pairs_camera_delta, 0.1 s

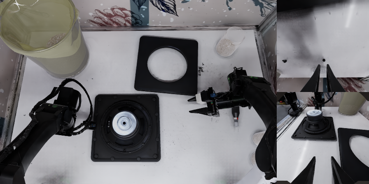R 206 54 769, -87 20 45, -6 -95 31, 41. L -291 132 819, -25 27 93, -11 95 -31, 17. Camera 848, -1 -31 -95

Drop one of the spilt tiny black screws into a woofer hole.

R: position x=+0 y=+0 z=+0 rotation rx=-0.1 ry=+0.0 rz=+0.0 grip=-1 | L: position x=+0 y=+6 z=+15 rotation rx=-1.1 ry=-0.5 rz=+0.3 grip=-1
